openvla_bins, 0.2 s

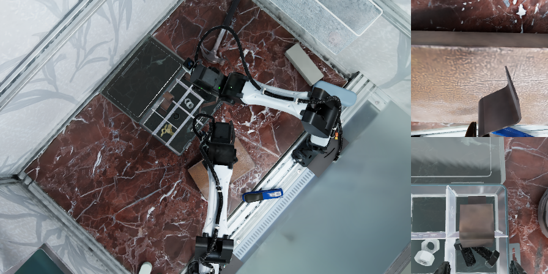R -18 -198 1067, -41 -29 87, 63 -77 4, 48. L 51 95 1042, 6 21 98, 83 -56 7, 2. Camera 1157, 0 -7 -100

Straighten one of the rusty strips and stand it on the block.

125 126 133 128 128 128 128 128 129 134 128 128 128 0
